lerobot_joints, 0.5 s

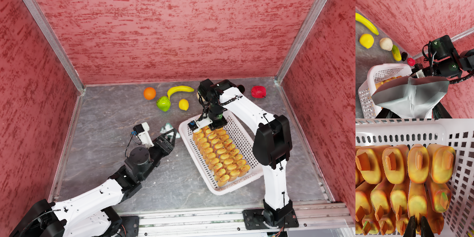R joints 27 121 110 -79 -1 -84, 362 -118 108, -1 1 -100, 94 35 -1, 5. L joints -46 63 24 34 -12 -63, 276 63 223, 82 -56 -9, -21 -44 87, 41. Camera -107 44 890, 56 -1 -83, -5 -100 -2
{"right_j1.pos": 27.1, "right_j2.pos": 121.3, "right_j3.pos": 110.1, "right_j4.pos": -78.9, "right_j5.pos": -1.0, "right_j6.pos": -83.7, "right_grip.pos": 6, "left_j1.pos": -46.2, "left_j2.pos": 62.7, "left_j3.pos": 23.8, "left_j4.pos": 34.1, "left_j5.pos": -12.0, "left_j6.pos": -62.6, "left_grip.pos": 45}

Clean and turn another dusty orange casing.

{"right_j1.pos": 27.2, "right_j2.pos": 113.9, "right_j3.pos": 121.4, "right_j4.pos": -89.0, "right_j5.pos": -1.2, "right_j6.pos": -83.7, "right_grip.pos": 0, "left_j1.pos": -46.2, "left_j2.pos": 62.7, "left_j3.pos": 23.8, "left_j4.pos": 34.1, "left_j5.pos": -12.0, "left_j6.pos": -62.6, "left_grip.pos": 34}
